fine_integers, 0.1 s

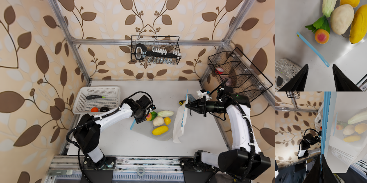R 238 -210 323, 30 86 -41, -15 -38 -91, 3. L 271 52 135, 30 -14 -94, -89 -38 -23, 60. Camera -123 62 889, 63 1 -78, 1 -100 0
23820,-20997,32341,-19668,3551,-2032,287,27072,5180,13524,-25157,17101,-5147,5983

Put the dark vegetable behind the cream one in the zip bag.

23807,-20983,32341,-19668,3547,-2036,0,27784,8043,13944,-25040,17214,-4886,5976
